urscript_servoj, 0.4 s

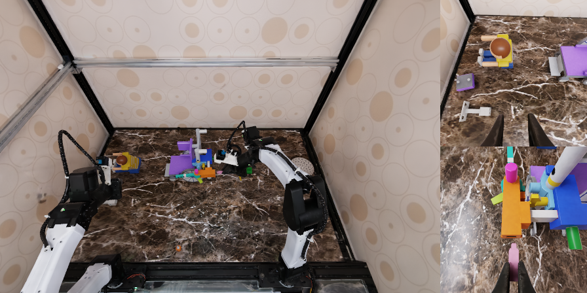R joints 17 106 87 -54 -41 -71, 357 -85 160, 2 69 -72, 100 4 7, 10. L joints 3 49 45 -37 0 0, 276 324 209, 75 4 -66, 6 -100 0, 27. Camera -109 -58 888, 64 -1 -77, 0 -100 1
servoj([0.2927, 1.8568, 1.5265, -0.9435, -0.7112, -1.2338]) # right
rq_move(228) # right
servoj([0.0500, 0.8612, 0.7921, -0.6536, 0.0014, 0.0080]) # left
rq_move(184) # left

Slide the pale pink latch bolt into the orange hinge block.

servoj([0.3145, 1.8595, 1.5420, -0.9604, -0.6923, -1.2101]) # right
rq_move(245) # right
rq_move(183) # left
